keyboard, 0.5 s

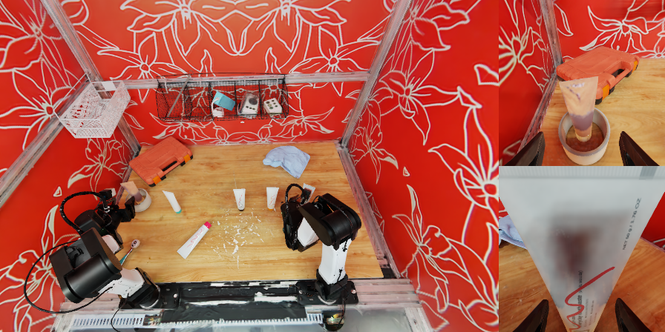R 214 826 490, 45 27 85, 88 0 -47, 65. L -525 752 459, -8 26 96, 100 5 7, 70. Camera 888, -2 77 64, 100 3 0

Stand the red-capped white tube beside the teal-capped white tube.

R> a14 r4 s24 k6 q7 l6
